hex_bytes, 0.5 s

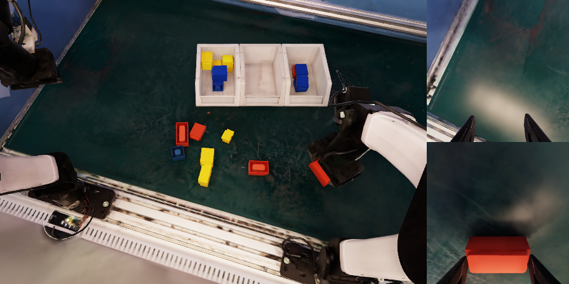R 267 663 249, 1 100 2, 47 1 -89, 63. L -400 548 433, -7 94 33, 97 -1 23, 52. Camera 699, -1 90 44, 100 1 0

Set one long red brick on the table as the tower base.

7F980A7F97D77F8810321800800800800800800772
